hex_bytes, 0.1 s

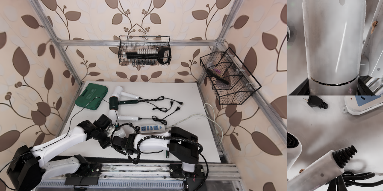R -84 824 262, -9 92 38, 94 20 -28, 0. L -232 802 285, 16 98 12, 57 1 -82, 67. Camera 878, -1 78 63, 100 1 0

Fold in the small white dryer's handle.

8067FD8038067FC806FFF800800800800800800B87
